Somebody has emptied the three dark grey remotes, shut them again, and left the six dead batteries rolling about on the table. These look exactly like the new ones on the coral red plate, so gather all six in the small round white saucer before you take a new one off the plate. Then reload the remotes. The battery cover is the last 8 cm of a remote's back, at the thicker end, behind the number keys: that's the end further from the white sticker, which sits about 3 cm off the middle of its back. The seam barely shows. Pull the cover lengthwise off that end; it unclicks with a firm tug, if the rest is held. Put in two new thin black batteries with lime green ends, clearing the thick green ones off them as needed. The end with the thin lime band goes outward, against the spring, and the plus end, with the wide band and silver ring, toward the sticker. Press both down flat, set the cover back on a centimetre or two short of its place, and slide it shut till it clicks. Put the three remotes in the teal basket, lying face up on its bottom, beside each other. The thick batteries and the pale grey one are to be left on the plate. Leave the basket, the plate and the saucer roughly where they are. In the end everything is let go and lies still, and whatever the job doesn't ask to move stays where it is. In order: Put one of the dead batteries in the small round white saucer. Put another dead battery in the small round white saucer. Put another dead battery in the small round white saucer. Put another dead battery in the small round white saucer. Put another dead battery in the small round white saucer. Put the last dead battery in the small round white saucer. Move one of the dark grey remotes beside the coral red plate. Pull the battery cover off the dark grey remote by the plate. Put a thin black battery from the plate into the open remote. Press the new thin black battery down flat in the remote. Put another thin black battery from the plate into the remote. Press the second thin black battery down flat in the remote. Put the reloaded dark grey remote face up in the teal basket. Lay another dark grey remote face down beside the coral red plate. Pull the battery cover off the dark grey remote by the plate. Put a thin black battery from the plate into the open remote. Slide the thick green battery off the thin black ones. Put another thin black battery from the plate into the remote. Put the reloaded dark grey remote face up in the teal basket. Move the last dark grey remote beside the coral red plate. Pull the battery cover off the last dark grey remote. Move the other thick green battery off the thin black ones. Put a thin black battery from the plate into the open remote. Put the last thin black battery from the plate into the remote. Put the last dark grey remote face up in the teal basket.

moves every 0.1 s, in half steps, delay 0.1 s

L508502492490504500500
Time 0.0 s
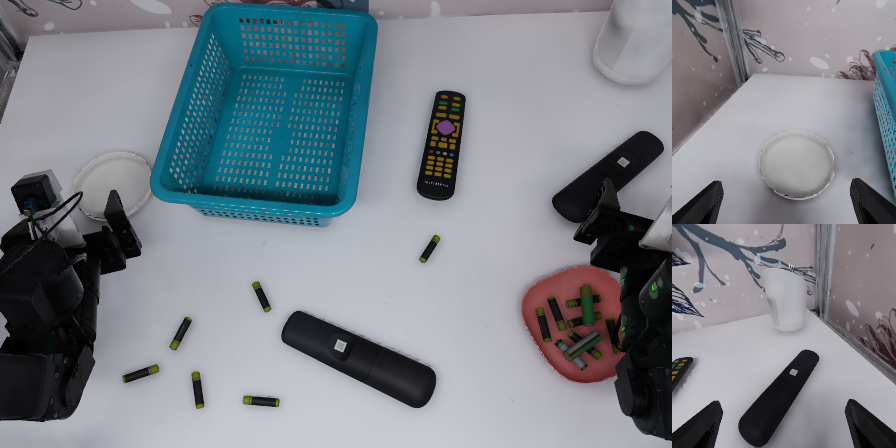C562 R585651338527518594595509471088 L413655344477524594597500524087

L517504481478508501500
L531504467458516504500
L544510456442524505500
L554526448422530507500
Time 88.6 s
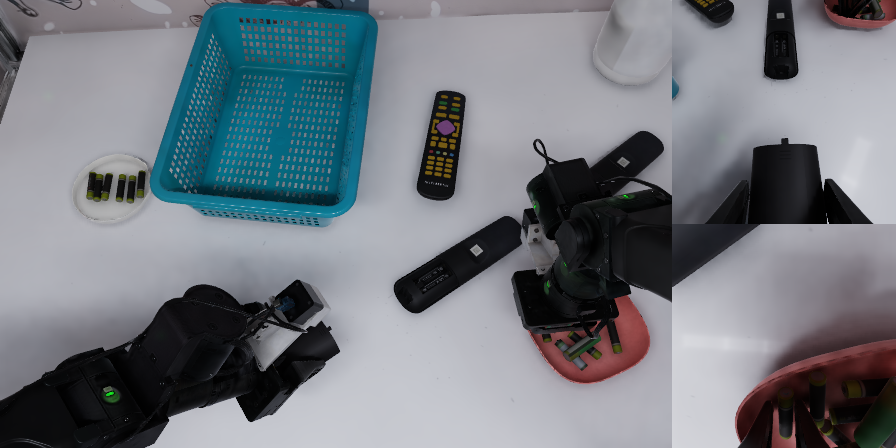C562 R558680308501600498600499508014 L486664299563568538553498415050

hold
hold
R500502498498500500486
R500502498498500500486
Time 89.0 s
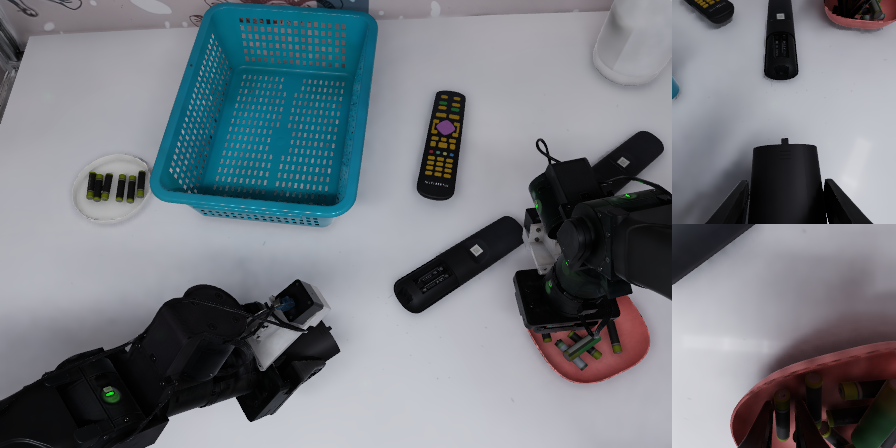C562 R558680308501600498600499508012 L486664299563568538553498415050

R500502498498500500492
R498502498498500500492
R498502498498500500492
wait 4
R498484500
R498466500
R498444502
R498426504
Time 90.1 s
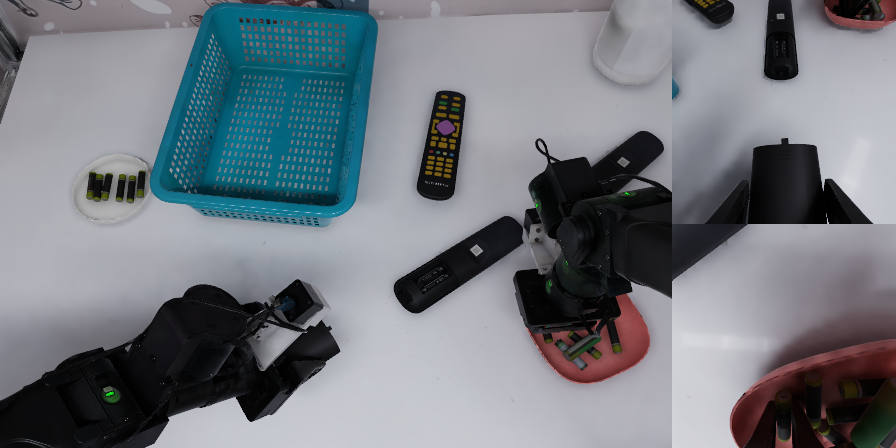C562 R558679308501600496600499508009 L486664299563568538553498415050

R473416513498522504492
R449410520494544506492
R413426534484580509492
R387454535473604513492
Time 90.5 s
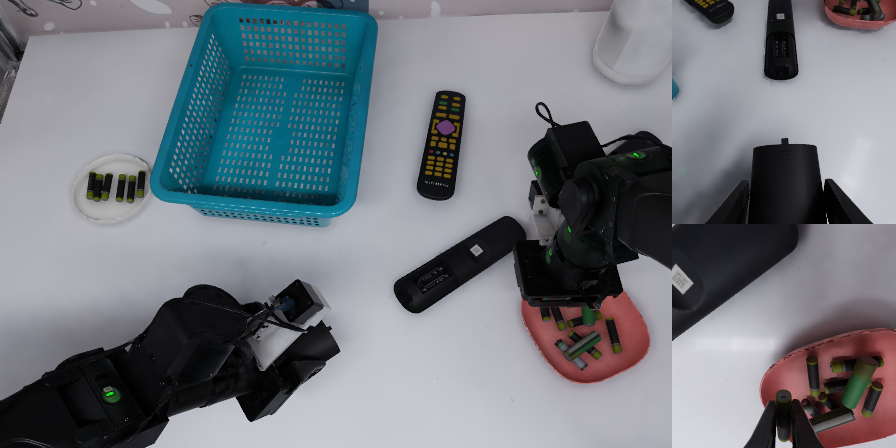C562 R554669313499600496600501497009 L486664299563568538553498415050

R377476529465622514492
R375478528463632514492
R391472523467626513492
R407472520470618511492
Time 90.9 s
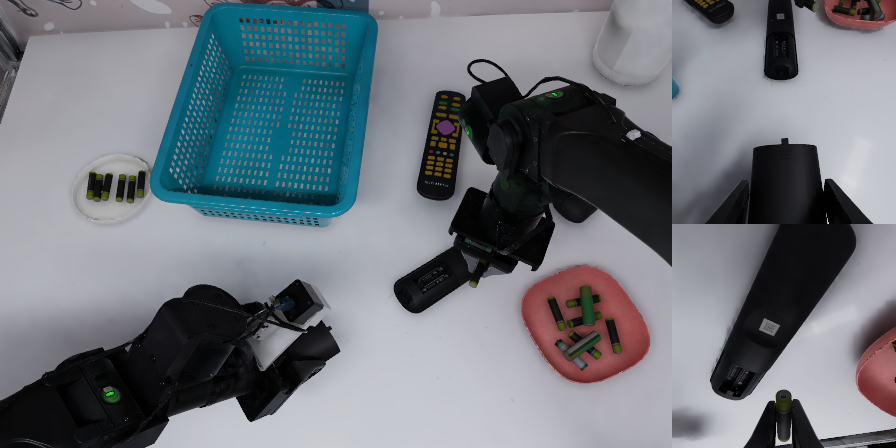C562 R534667323487598486585504447009 L486664299563568538553498415050

R438494507476584507492
R458514500484552503492
R474526495490528500492
R482526499498514502492
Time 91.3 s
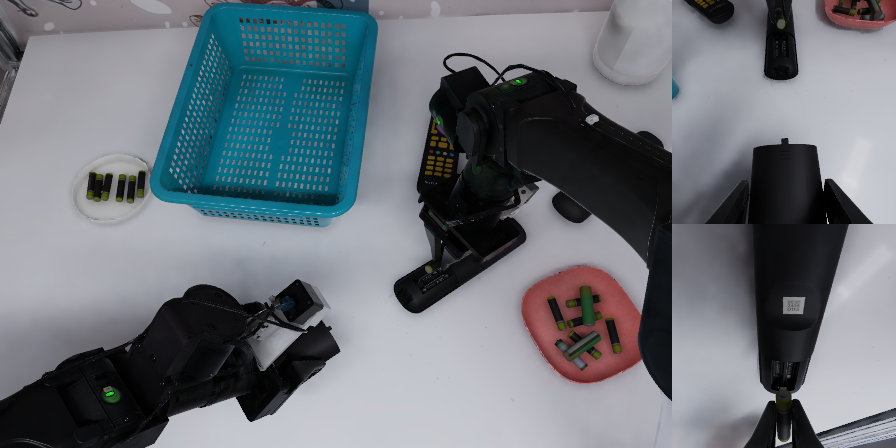C562 R525668325477596482558499419009 L486664299563568538553498415050

R490516498500508502492
R492504498
R492496500
R494494498
